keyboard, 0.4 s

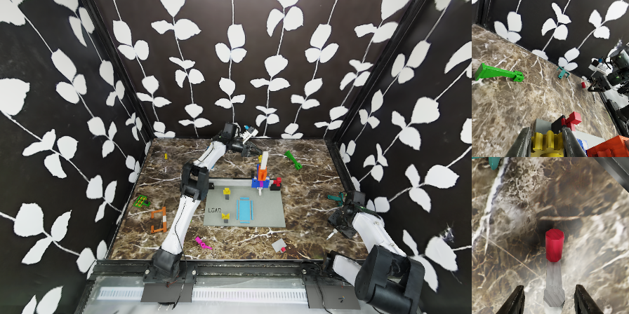R 456 840 294, 18 97 17, 63 2 -78, 44. L 123 716 619, 97 20 -16, -2 -54 -84, 28. Camera 883, 1 77 63, 100 -1 0

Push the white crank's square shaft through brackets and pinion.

R> x1 L> x28
